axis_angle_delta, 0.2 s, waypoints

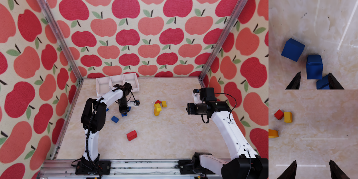R 286 -308 186, 49 0 -87, -2 -100 -1, 59. L 361 131 56, 0 -3 -100, -99 -16 0, 49. Camera -126 43 883, 64 2 -77, 0 -100 -2

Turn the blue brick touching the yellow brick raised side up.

right position: 0.0 0.0 0.0; rotation: -0.09 -0.98 0.20 0.1; gripper: 6.0
left position: 0.1 0.0 -1.6; rotation: 0.11 0.51 0.86 0.1; gripper: 4.8
